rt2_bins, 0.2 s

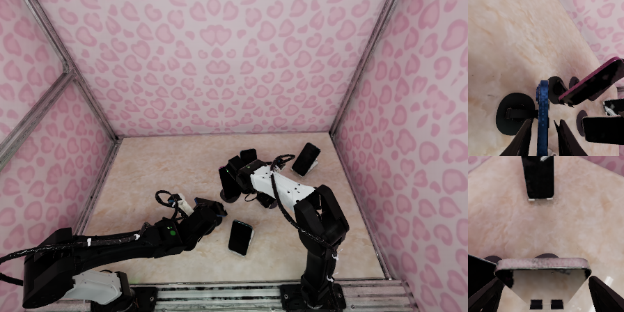R 355 -201 129, 45 -54 -71, -78 -62 -2, 90. L 261 56 127, 81 -10 -58, 37 -68 63, 26. Camera -120 -64 882, 64 1 -77, -1 -100 -2

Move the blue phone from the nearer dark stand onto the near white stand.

0 128 129 128 128 128 128 0 128 128 128 128 128 128 223
